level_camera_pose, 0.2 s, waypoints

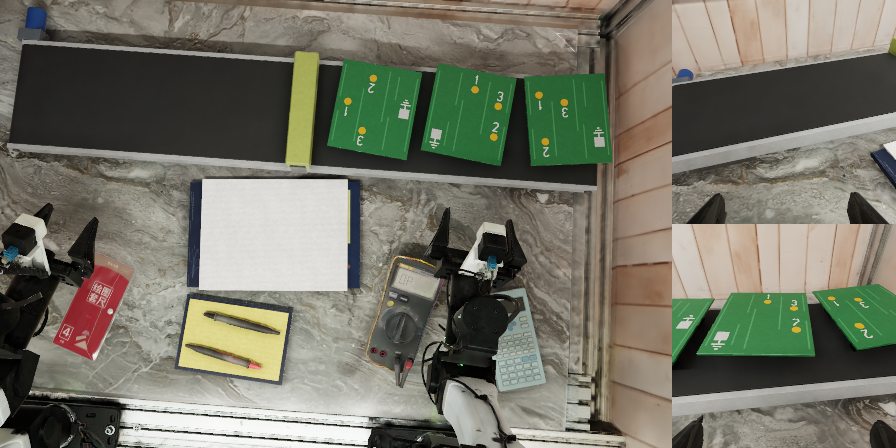R 204 868 100, 18 25 95, 98 1 -19, 92. L -411 851 105, 28 30 91, 95 4 -30, 68. Camera 981, -1 99 11, 100 1 0
R551717275518525595598501481092 L397713276528530591595504470068

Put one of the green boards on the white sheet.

R549718276515522596599491487076 L405715267545541580585509448056
